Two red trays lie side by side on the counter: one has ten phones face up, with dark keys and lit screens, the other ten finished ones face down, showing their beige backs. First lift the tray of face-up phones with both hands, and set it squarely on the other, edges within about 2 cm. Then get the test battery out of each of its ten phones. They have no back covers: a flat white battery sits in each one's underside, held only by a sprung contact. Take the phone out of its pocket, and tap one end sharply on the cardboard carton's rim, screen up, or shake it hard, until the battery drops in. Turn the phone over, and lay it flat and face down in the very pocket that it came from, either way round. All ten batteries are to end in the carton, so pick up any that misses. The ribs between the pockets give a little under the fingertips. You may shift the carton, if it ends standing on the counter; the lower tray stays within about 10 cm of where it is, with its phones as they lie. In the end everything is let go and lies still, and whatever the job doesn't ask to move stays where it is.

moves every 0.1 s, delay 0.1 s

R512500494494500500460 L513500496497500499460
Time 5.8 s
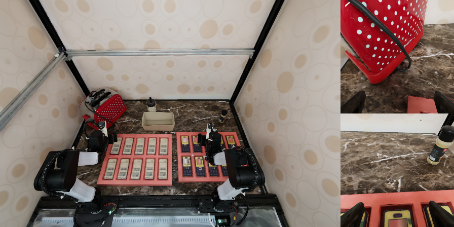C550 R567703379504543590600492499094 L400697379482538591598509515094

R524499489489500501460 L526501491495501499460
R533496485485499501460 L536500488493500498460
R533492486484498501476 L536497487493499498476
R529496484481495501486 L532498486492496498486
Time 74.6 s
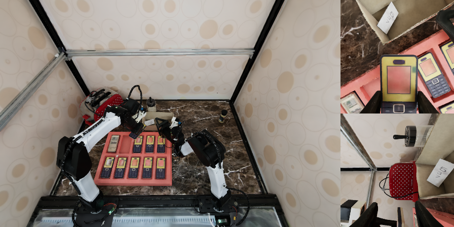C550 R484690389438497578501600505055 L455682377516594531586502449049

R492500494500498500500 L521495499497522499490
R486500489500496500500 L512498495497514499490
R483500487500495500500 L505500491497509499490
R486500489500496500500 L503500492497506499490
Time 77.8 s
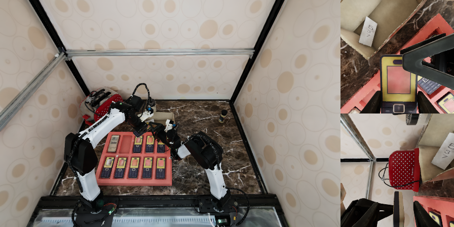C550 R475690381431497572500600504047 L462681377523594524572500431049

R499503499497500502484
R500503500499501501492
R501503501
R501503501
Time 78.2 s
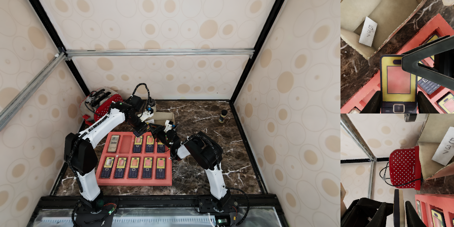C550 R474689381431497572497600502028 L462681377523594524572500431049

R501503501
R501504501
R501504501
R501505500499501500472
R501505501499501499472
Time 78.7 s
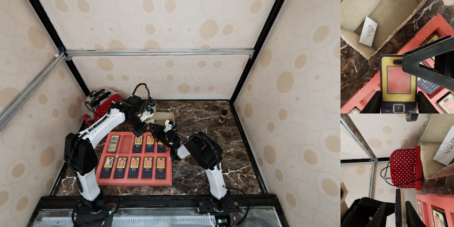C550 R474690381431496572497600502021 L462681377523594524572500431049

R501500500500500500487
R501501500500500500487
R501501500500500500487
L500501501500500500517
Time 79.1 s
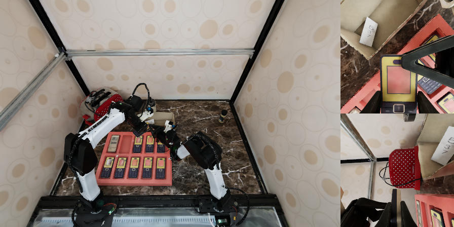C550 R474690381431497572497600502014 L462681377523594524572500431049

L500501501500500500517
L500501500500500500512
hold
hold
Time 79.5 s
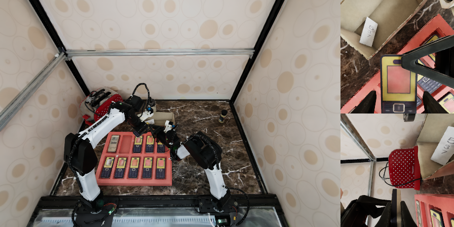C550 R474690381431497572497600502014 L462681377523594525572500431064

hold
L500486500
L500471500
L500462500
L489463500501498499500
L476473497500497498500
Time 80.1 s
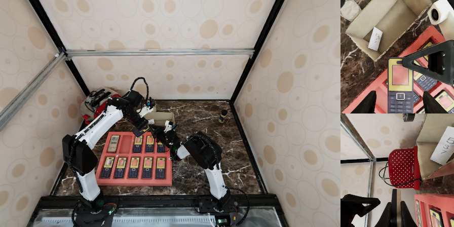C550 R474691381431497572497600502014 L463670379526592529572502431064

L475485494498497499500
R502499511497504500490 L471475497502496496500
R503500523494507499490 L473468497505497494500
R503500525494508498490 L479471497504499494500
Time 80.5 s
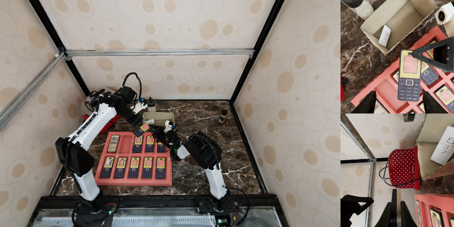C550 R474691381431498572497600501014 L455664379525591532576502435064

R504499532493510498490 L477471498505499494500
R506502535491511497490 L476471499505499493500
R505505531491510497490 L480473500504500494500
R506507534490511497490 L489479499503501495500
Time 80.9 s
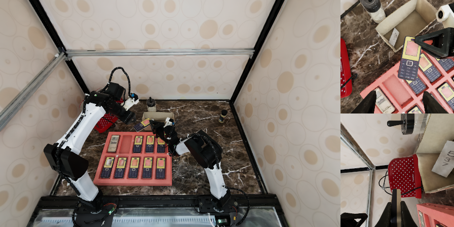C550 R475689389437501578497600496014 L446656379528588539580501439064

R507511536489512496490 L499486497502503497500
R506510528491510497490 L503493496500503498500
R507510528491510497490 L502495496500503498500
R507510526491509497490 L502495497500503498500
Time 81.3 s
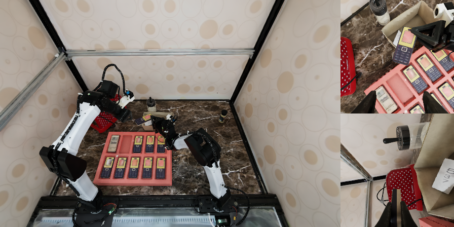C550 R476691397445508583498599489014 L443653380529586541580501440064

R505508528492509497490 L502494497501503498500
R505505521494507497490 L503494497
R505505517494507497490 L502495498
R504505515494506498490 L501496499
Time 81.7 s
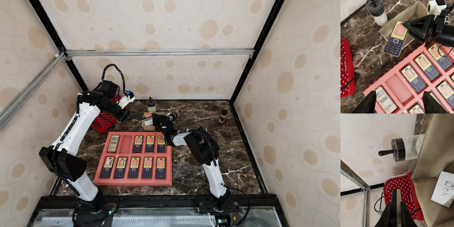C550 R477693403451514586499599483014 L444653379532586540579500438064

R504504516495506498490 L500498500
R504503516496506498490
R505503515496505498490
R504501514496505499490
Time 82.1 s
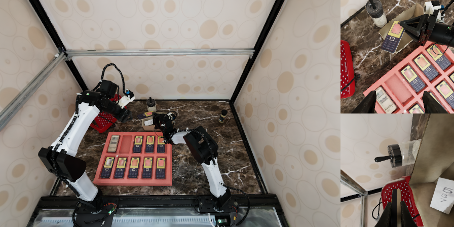C550 R477694406455518587500598479014 L445652379532586540578500438064

R504501514496505499490
R503500512497505499490
R503499509498504499490
R503499507499503499490
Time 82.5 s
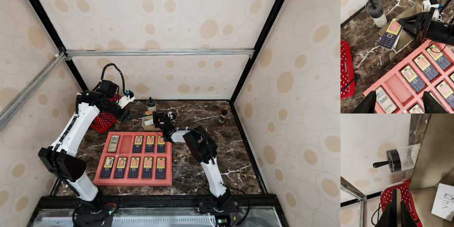C550 R478695409457521588499597477014 L445652379532586540578500438064

R502498506
R502497506
R502496505510496479490
R502495505520491458490
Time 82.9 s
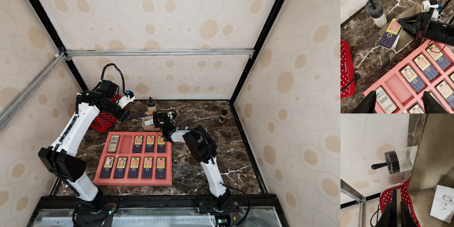C550 R478695409459522588501597477014 L445652379532586540578500438064

R501497503529486441490
R501498502533483431490
R500498501515492468490
R500499501496502507490
